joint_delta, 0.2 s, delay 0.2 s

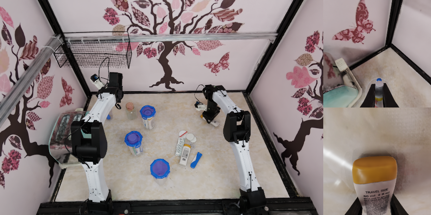R joints 8 153 141 -82 7 -37, 490 -253 15, -5 -12 -99, 71 -70 5, 39. L joints -4 117 103 -35 -47 -40, 523 386 227, 51 70 -50, 81 -59 1, 12. Camera -124 55 875, 64 0 -77, -2 -100 -1

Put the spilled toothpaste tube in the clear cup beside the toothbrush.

R496510510495499502486 L516600530607435513488
